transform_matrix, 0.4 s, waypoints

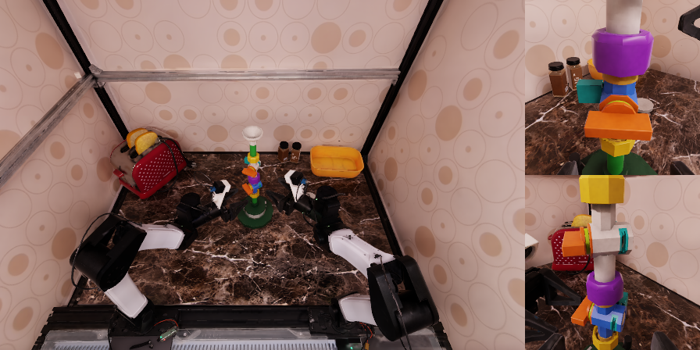R 347 -105 246, 63 77 -3, 77 -63 0, 57. L 359 21 173, 57 -82 -8, -82 -58 4, 58. Camera -131 -52 878, 64 -1 -77, -1 -100 1
right matrix: 0.019 0.775 0.632 0.347 0.026 -0.632 0.774 -0.105 0.999 0.002 -0.032 0.246; gripper: 0.057
left matrix: 0.078 -0.815 0.574 0.359 -0.041 -0.578 -0.815 0.021 0.996 0.040 -0.079 0.173; gripper: 0.058

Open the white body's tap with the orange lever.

right matrix: 0.037 0.772 0.634 0.345 0.042 -0.635 0.771 -0.104 0.998 -0.002 -0.056 0.237; gripper: 0.059
left matrix: 0.061 -0.620 0.783 0.325 -0.044 -0.785 -0.618 0.048 0.997 0.003 -0.075 0.222; gripper: 0.059
